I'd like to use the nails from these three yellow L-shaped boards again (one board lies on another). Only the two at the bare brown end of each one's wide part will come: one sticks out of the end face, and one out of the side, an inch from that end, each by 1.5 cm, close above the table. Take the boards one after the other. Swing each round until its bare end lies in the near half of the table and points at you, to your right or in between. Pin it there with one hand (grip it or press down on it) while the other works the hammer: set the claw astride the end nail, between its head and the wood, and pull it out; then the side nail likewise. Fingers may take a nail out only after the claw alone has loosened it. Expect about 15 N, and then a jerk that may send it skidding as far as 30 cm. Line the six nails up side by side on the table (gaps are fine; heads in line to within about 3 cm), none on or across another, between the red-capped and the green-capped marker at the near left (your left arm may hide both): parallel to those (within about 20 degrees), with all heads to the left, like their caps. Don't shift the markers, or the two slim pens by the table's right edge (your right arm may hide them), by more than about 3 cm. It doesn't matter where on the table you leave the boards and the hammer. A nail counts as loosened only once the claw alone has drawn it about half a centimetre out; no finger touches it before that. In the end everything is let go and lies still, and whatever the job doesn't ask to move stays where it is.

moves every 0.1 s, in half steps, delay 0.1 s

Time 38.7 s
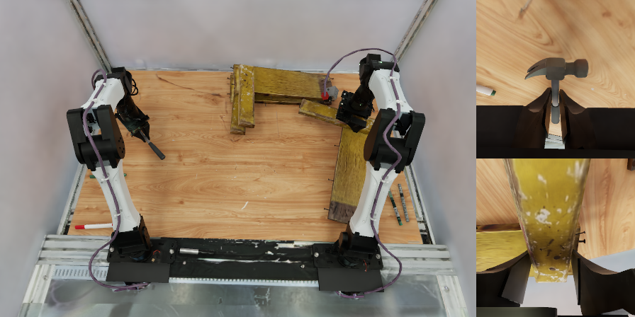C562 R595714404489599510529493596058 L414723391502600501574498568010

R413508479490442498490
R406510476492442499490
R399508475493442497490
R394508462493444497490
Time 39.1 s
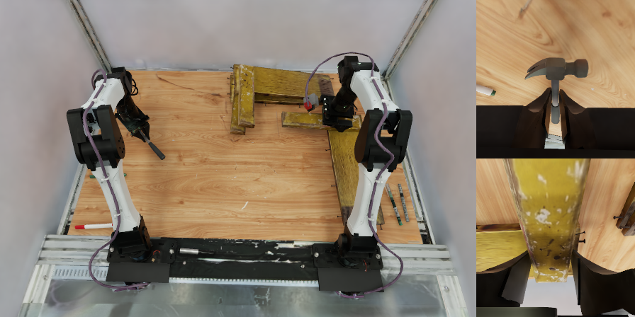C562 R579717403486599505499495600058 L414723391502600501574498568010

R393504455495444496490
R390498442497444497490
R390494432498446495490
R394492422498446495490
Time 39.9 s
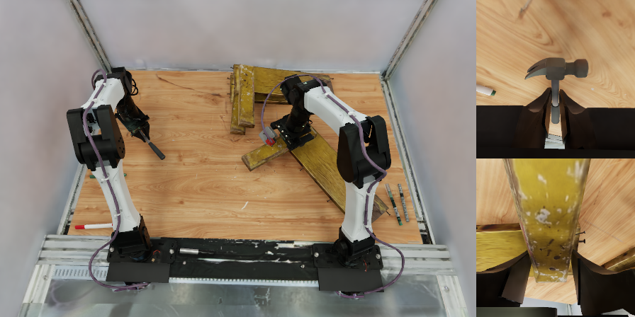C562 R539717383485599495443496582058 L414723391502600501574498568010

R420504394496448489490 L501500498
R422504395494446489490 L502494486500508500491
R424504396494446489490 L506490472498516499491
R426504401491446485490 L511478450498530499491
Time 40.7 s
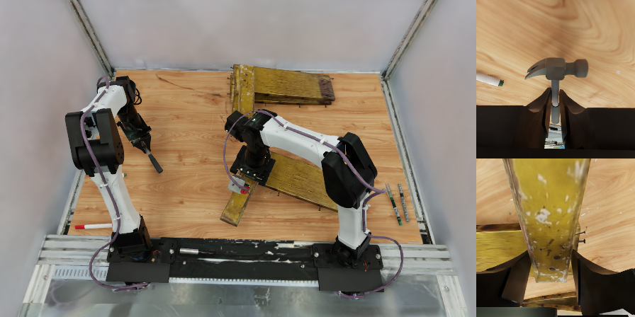C562 R504714355491599486407497537058 L417720378503600496585500552010

R408520516497476483490 L516444424507560499491
R415528539501486492490 L517450418503562499491
R423530549505492498490 L517452413500562500491
R461536533504496495490 L516452415500560500491
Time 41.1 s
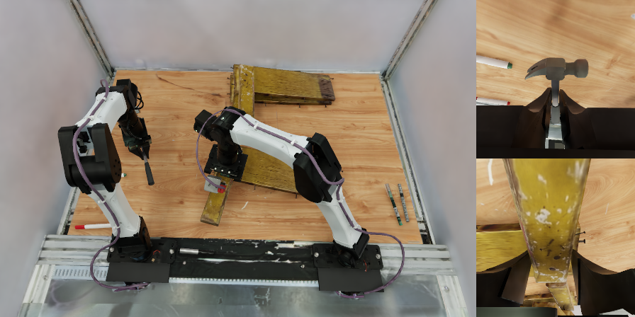C562 R483715360487598488404491527058 L419714366502600496596499528010

R486542518501498492490 L514454419500558500491
R513550499498500486490 L508462433500548500491
R522554495494500484490 L504470447498538499491
R525556493495500482490 L499482469498524499491
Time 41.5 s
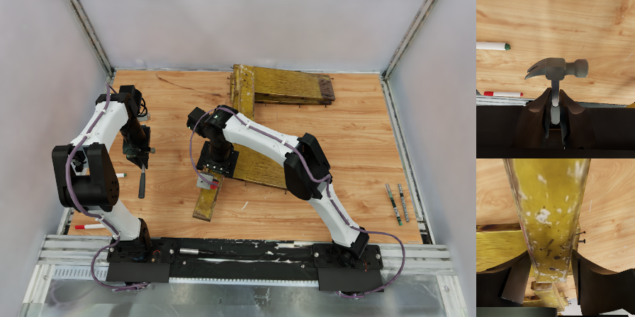C562 R480716362485598488404488526058 L422708356501600497600499506010

R528558491493500482490 L497490481498516499491
R527552492496500481490 L499494488498512499491
R527546494497500483490 L500492491500508500491
R526542496498500484490 L499492493500508500491
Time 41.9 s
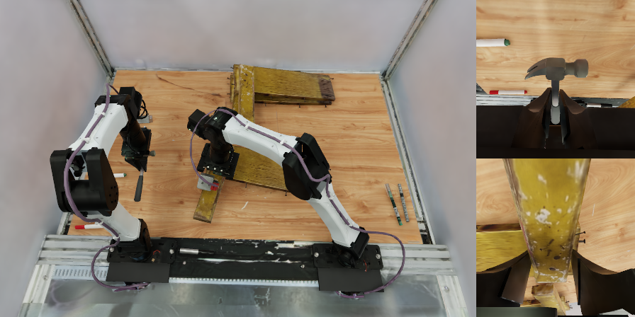C562 R480718362486598487404490526058 L422708354501600496600499502010

R525540498498500484490 L499492493500506500491
R523536497498500484490 L498494495
R522532499498500484490 L500494496
R522530499498500486490 L499496497
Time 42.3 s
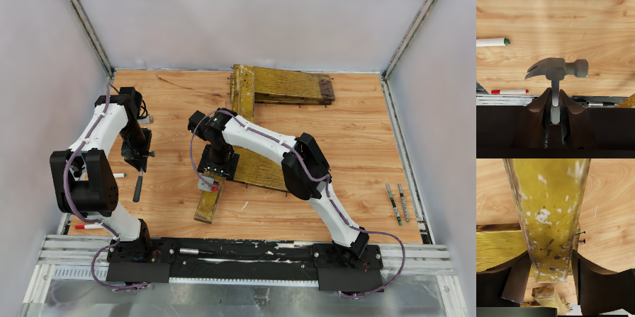C562 R481720361487598486404491526058 L421707353501600496600499499010

R521526498499500487490
R517516497500500491490
R515512496499502493490
R513512495497502492490
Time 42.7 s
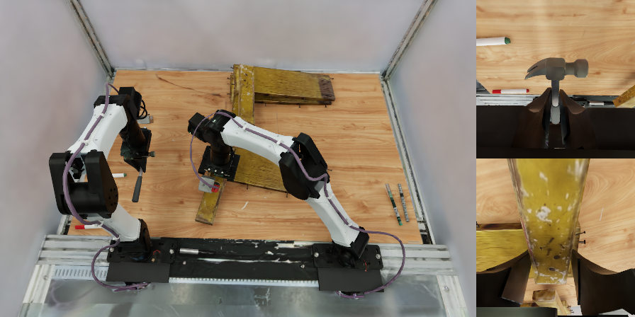C562 R481722362489598486404493526058 L421707353501600496600499499010

R511510496498502495528
R508506497498502495528
R503502497499500497528
R483498503499500508505
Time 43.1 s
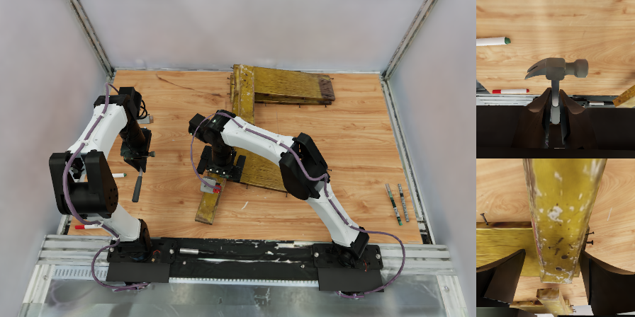C562 R484722361494599486403497525085 L421707353501600496600499499010

R481484503500500511500
R479472502500500511500
R487450501500500511500
R492426499500500511500
R511412496501504513500
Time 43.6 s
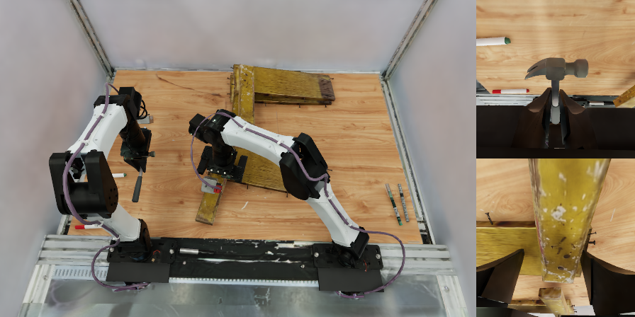C562 R485720360496599485403500525086 L421707353501600496600499499010

R535404491502506514500
R565410487505528513494
R583416485505550513494
R592432495510584513490
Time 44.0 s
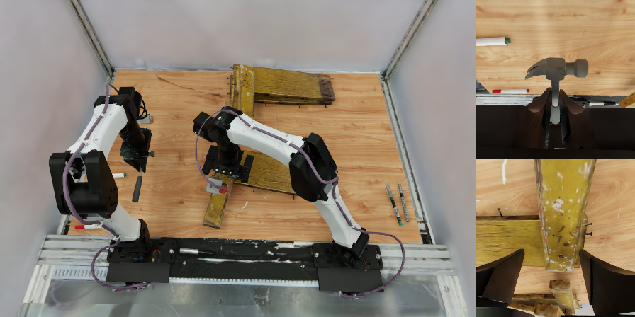C562 R495712355498599484405503531081 L421707353501600496600499499010

R586456508514610513494
R578478513517628512492 L502502501
R569486517517638512495 L504502500
R568486519518642513492 L535502491500508500491
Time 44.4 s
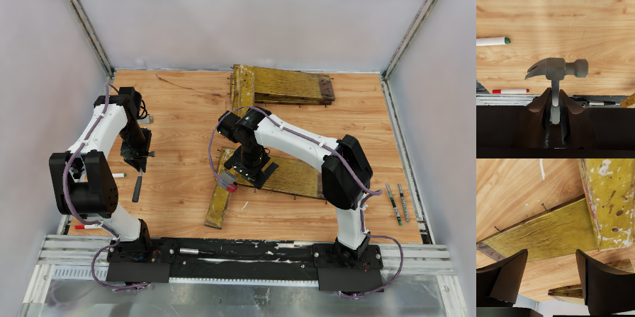C562 R514710352498599489433507574072 L421707353501600496600499499010

R567482521520644513495 L563502482500514500491
R571482518520646513492 L610502468502524501491
R571482518520646513494 L638498461504526500491
R571486516518646513491 L655494457507526499491
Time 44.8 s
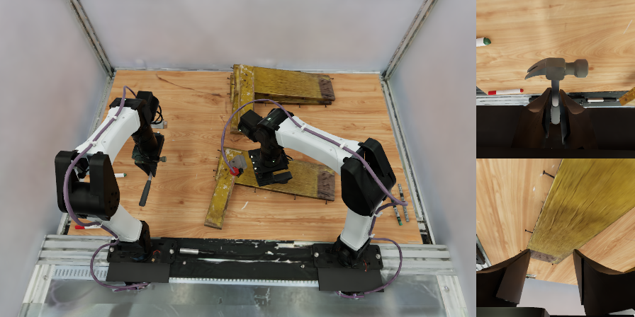C562 R532709351500600496494504600062 L435708348500600492599499484010

R571490516517644512495 L658494459507524499491
R572492515517642510492 L659498457505522498491
R574494515517642510495 L660498459505520498491
R574494515517642510492 L666500466505520498491
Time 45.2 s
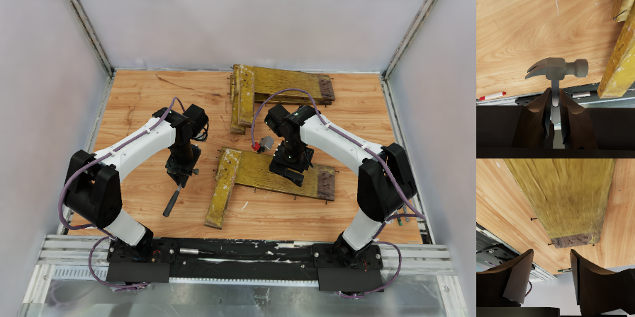C562 R549709349504600497559500581053 L459708339498600493593500463010

R575494518517640510495 L671500469505520498491
R577494519518640508492 L672500467506520496491
R580496518516638507494 L673498465504522495491
R581496519516638507491 L667504465503522497491
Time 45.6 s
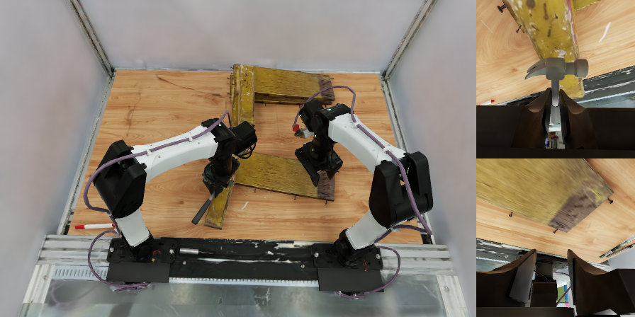C562 R565710346505600495597496525044 L485709332497600495585500447010

R583498519515636505495 L659508463503522497491
R581498519515632505495 L631532466502518501491
R580498518515626505500 L605550470501514503491
R562496519515602505500 L580570478499510502491
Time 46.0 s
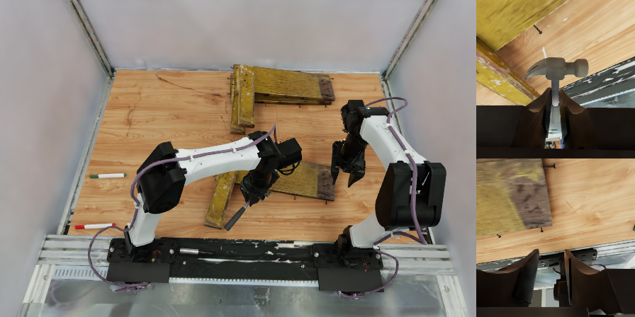C562 R581710343503600492591493459037 L508714327498600496576499435010

R542494523517578505500 L569580487500506500491
R516494527517546505500 L560570494502504496491
R502494529517524505500 L555558498503502493491
R495492531517512505500 L545540502505500489491
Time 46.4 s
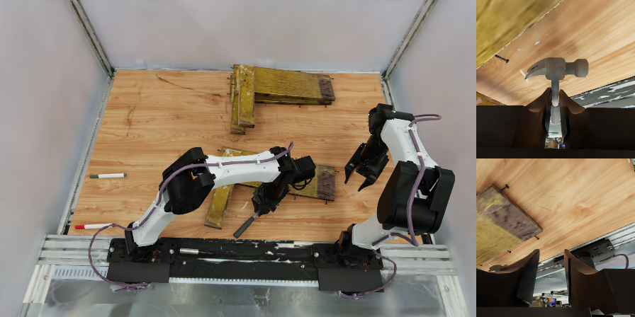C562 R587711342502600491575492434037 L514727324493600494573501432010

R495492531518508504500 L537528505505500489491
R496492529518508504500 L529520504504498491491
R498492530518506504500 L519520502
R498494530518506504500 L512518499503498499515
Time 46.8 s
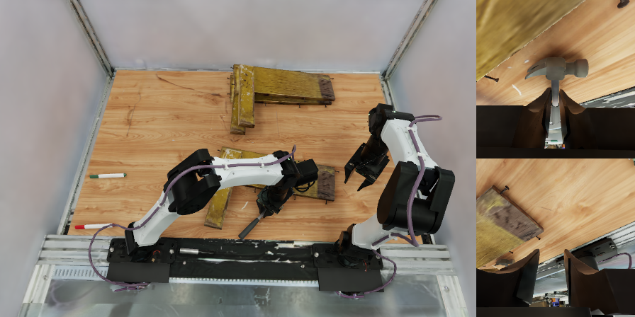C562 R587710342502600492573493432037 L517729325497600496573499432010

R499496526514504504500 L508516497502498501515
R502500521510502502500 L505514498502498501514
R502500514 L506514496
R503500508 L506514496
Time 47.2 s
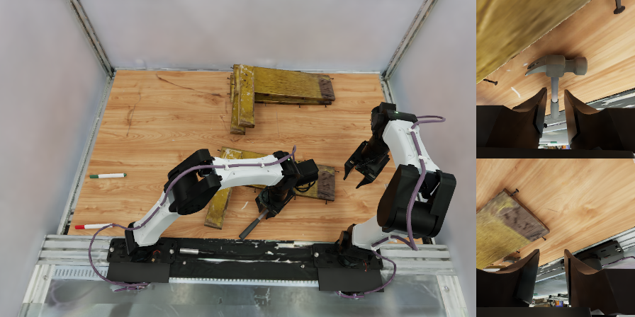C562 R586710345500600497572498430037 L518730325498600496573499432024

R503500503 L504512495
L503510499
L500506500500500500521
L499502502500500500521
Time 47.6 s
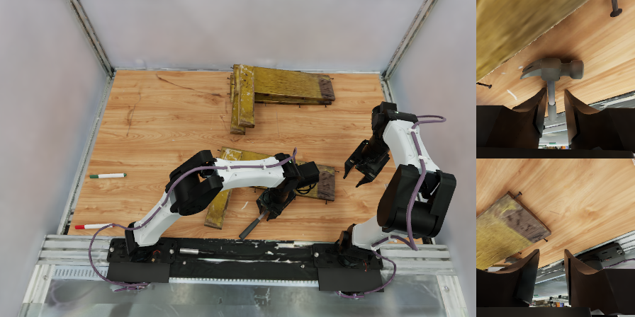C562 R587710345500600498572499430037 L518731325496600497573500432029

L502502501498500499515
L509502495
L511502494
L510502493
L510502493
L510502493
L510502493
L510502493
L510502493
L510502493
L510502493
L510502493
L510502493
L510502493
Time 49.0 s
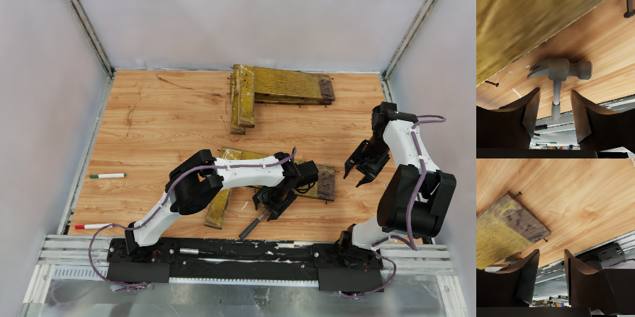C562 R587710345500600498572499431037 L517731326495600498574502432044

L510502493
L509492495
L510482493
L510456493
L509428495
L505404504505498493507
L489390510507496494507
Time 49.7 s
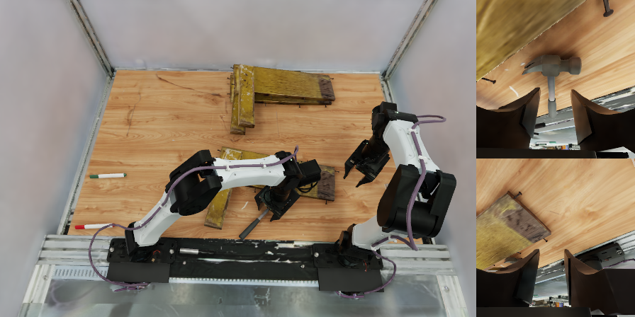C562 R587710345500600498572499431037 L520727325499600497573499432046

L461392524524486486514
L445386541538480473509
L427390566559470461515
L427400590574464452509
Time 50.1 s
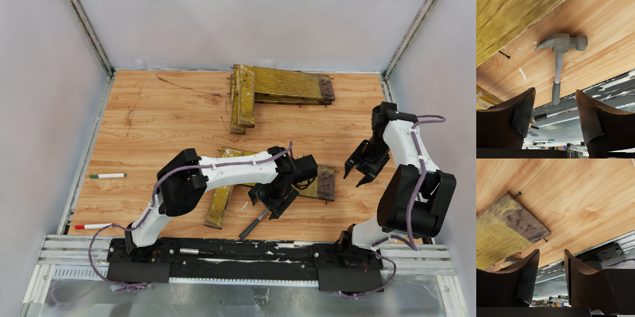C562 R587710345500600498572499431037 L511717325503600506577502436062

L437420608586460449515
L440436620592456451509
L441442627596454455515
L441438629600454457509
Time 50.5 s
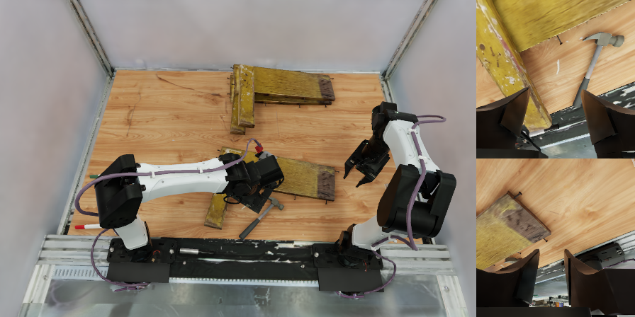C562 R587710345500600498572499431037 L498712334517589541586507449079

L446438627596456462507
L449440620592458464500
L468452606574466472500
L482466590556472477500
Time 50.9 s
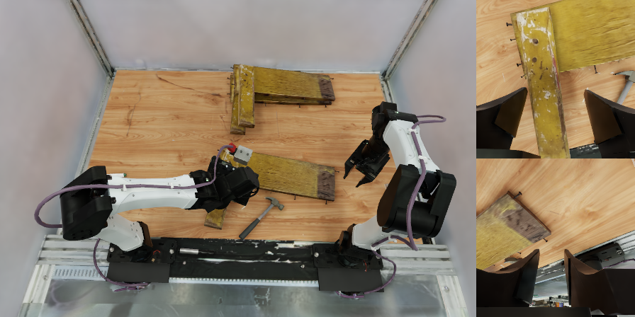C562 R587710345500600498572499431037 L488713345519566573593511466085

L497474575540480483500
L505486563530486487500
L500494548520490494500
L496496540514492498500
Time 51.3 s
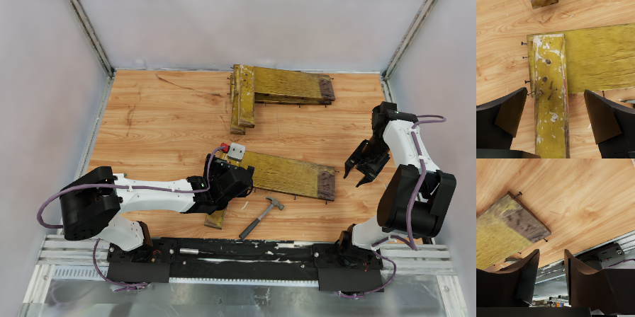C562 R587710345500600498572499431037 L489715352519556581596509472085

L493484532514492498500
L495480526512494497500
L490482522512494499500
L489484519510494502500
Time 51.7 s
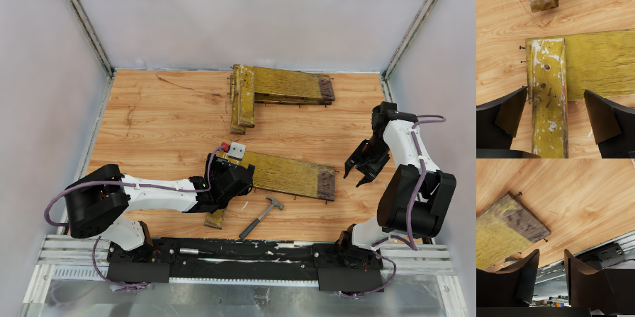C562 R587710345500600498572499431037 L490715354519555582596507473085

L487484518510494502500
L487484518510494502500
L488484517508494501500
L490488513506494501500
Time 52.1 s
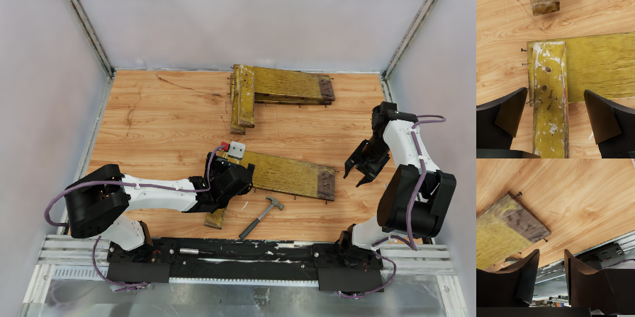C562 R587710345500600498572499431037 L490715355518553583596508474085

L493492506
L497494503
L500496500
hold
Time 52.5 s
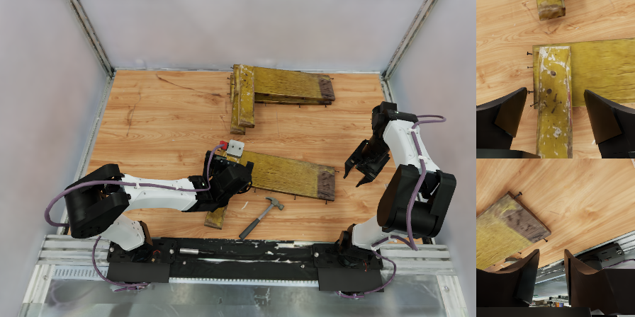C562 R587710345500600498572499431037 L489714356516551584597509476085

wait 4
L501506503500498500500
L500512509
L500526509
L499540506
L499554502
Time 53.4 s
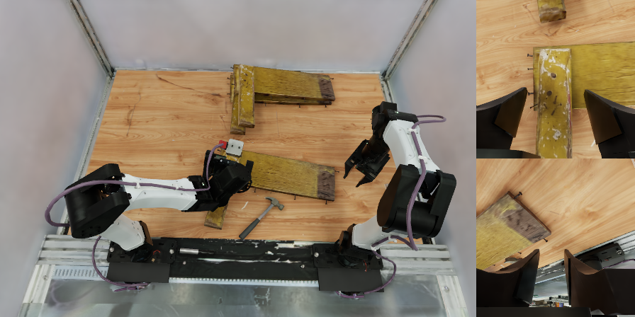C562 R587710345500600498572499431037 L489715357516550585597508477085

L502556501
L505548502
L507542503
L504528502
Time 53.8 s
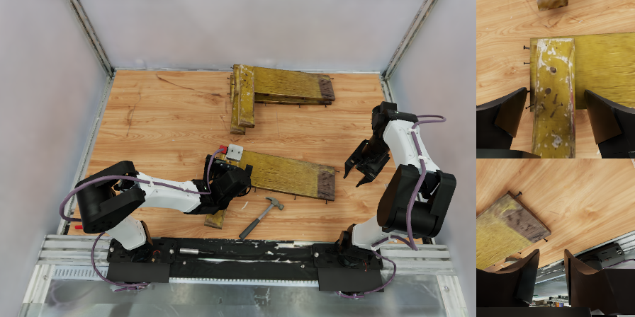C562 R587710345500600498572499431037 L489721358516550585597508477085

L498522499
L495518496495500507500
L493516495494500508500
L493516495494500508460
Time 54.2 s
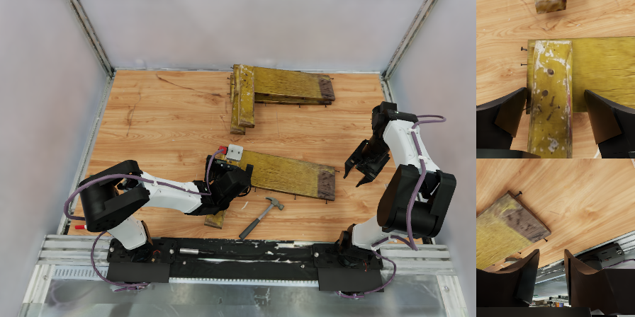C562 R587710345500600498572499431037 L489721358517548586597506478085

L493516495494500508460
L493516495494500508460
L496518494494502508460
L496518494494502508460
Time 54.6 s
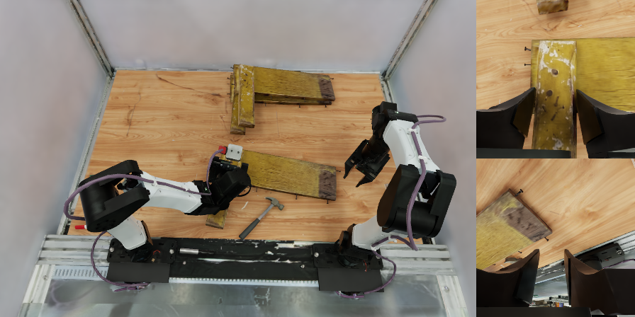C562 R587710345500600498572499431037 L489721358516548586597506479058

L496516494494502508460
L495516496494502508490
L495516496495502507490
L496516494495504507490
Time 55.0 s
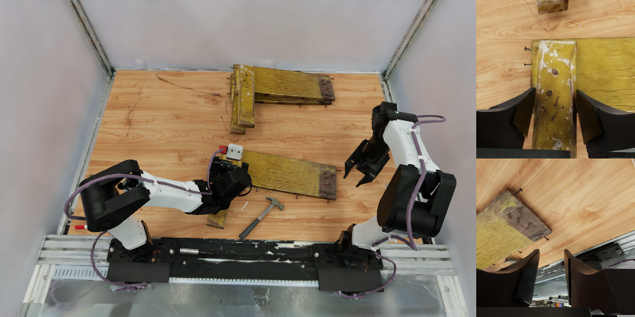C562 R587710345500600498572499431037 L489721358515549586598506479058

L494516493495504507490
L494516493495504507490
L496514494495504507490
L496514494498504505490
L496514494498504505490
L497506497497502503490
L497502497497502501490
L504484502501502494490
L510464507504500486490
L513446510507498479490
L517428516510496472490
L502422516511492470490
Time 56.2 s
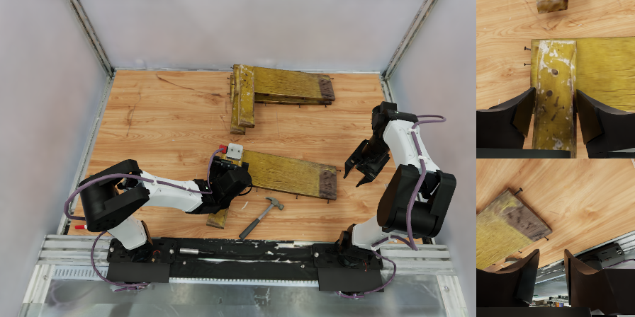C562 R587710345500600498572499431037 L489721358515550585598506479058

L487414520515486467490
L449416526517480466490
L417420533521474468490
L393420544524476467490
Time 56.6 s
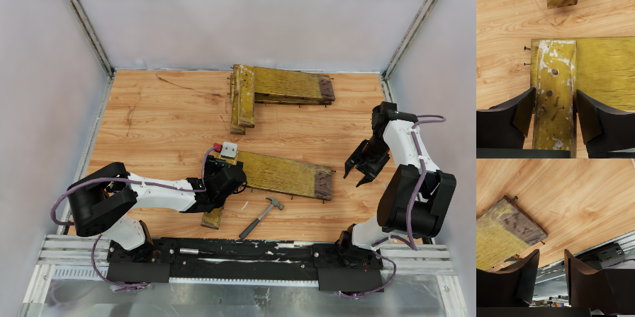C562 R587710345500600498572499431037 L480720357512553584598506482058

L385416556527482468490
R494498499 L387414562531494470490
R490496498 L397410568536506474490
R465494489 L407408571538518478490
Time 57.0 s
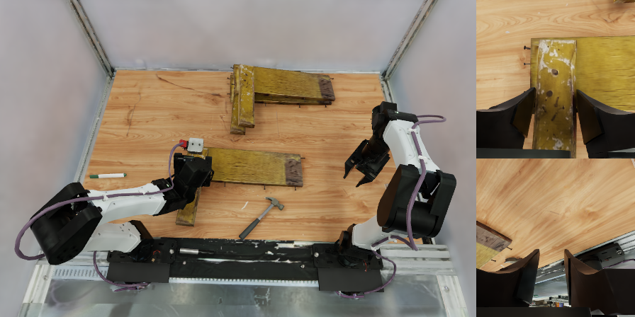C562 R587710345500600498572499431037 L455720361504555583600505492058

R445490480 L416408572539528480490
R412490467 L417410568540534485490
R394494453 L420412567540538489490
R384504440496508500500 L431414557541538492490
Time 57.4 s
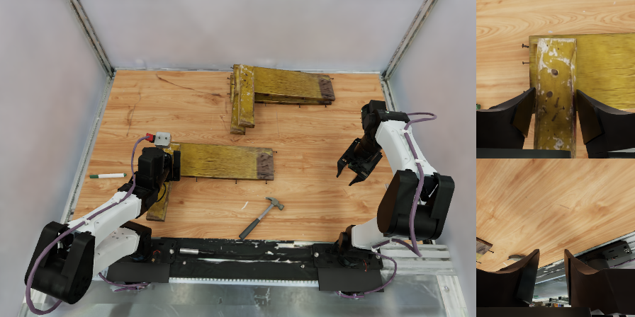C562 R576708345500600501574501433037 L432721365505558582600504491058

R386512436493512501500 L440420548540538494490
R390520438492514499500 L469430541537534495490
R392524439492516499500 L489440539535530496490
R394528444495516498500 L508452536531522499490
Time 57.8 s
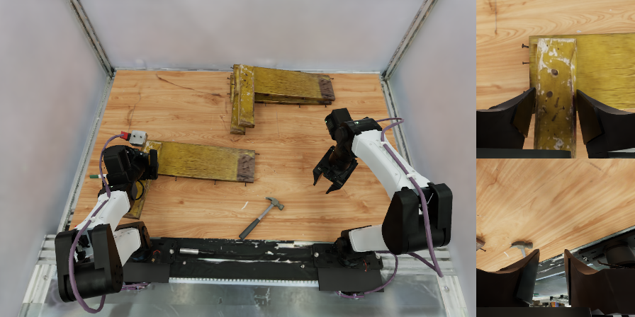C562 R558709337500600499576500435037 L419721366513556582599502484058

R396530447496516498500 L514462532527516499490
R397534452499518497500 L515474526522510499490
R397538456501518498500 L513486521519506497490
R398548459499518497500 L511496516514504498490
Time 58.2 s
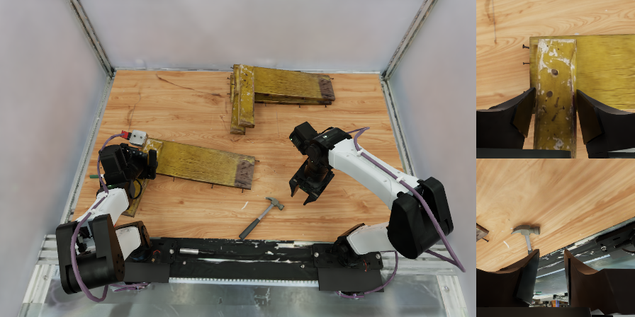C562 R541712329500600498575499434037 L420721368516553583597505478058

R400552460499518497500 L509506510512502499490
R406556465499516497500 L507508505508500497490
R410556467501514498500 L506508501507500499490
R428544479503514499500 L504506500
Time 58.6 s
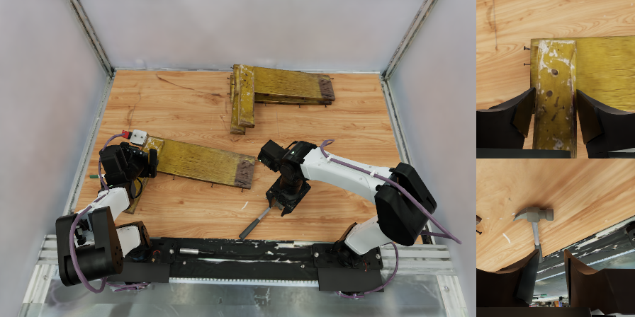C562 R527718324502600497574497433037 L420721370517550585597506477058

R445532486504512502500 L504506495
R466516498505510502500 L504506495
R479506504505508504500 L505506493
R488502503504506502500 L505508493
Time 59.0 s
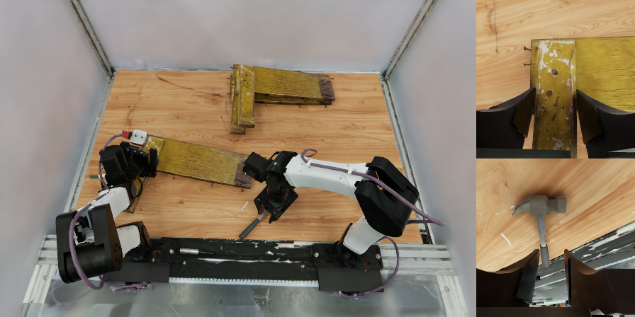C562 R520724321502600497571496430037 L420721371518549585597506476058

R493500501 L503508493
R494500499 L503508493
R496502498 L505508493
R499502497 L503508493
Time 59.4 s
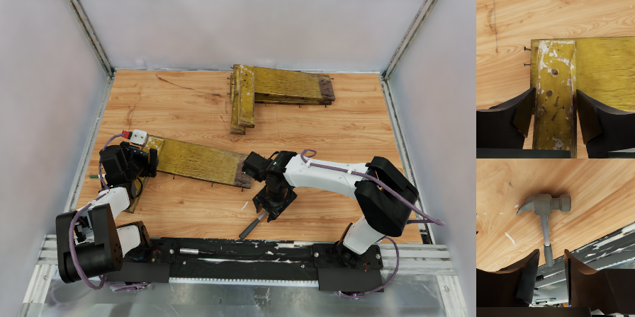C562 R519724322501600498570497428037 L420721371518549585597506476058

L505508493
L505506493
L503506493
L503508493
